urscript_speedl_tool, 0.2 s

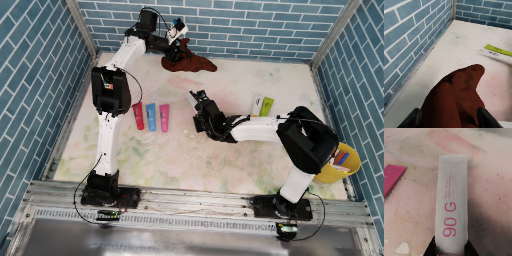R 52 758 507, -24 66 71, 94 -3 34, 26. L -12 630 745, 87 44 24, 28 -3 -96, 58. Camera 830, 2 86 51, 100 -2 0

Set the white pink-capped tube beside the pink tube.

speedl(in_tool([-0.054, -0.182, 0.025, -0.33, 0.09, 0.27]), a=5) # right
rq_move(228) # right
speedl(in_tool([0.000, 0.000, 0.000, 0.00, 0.00, 0.00]), a=5) # left
rq_move(169) # left
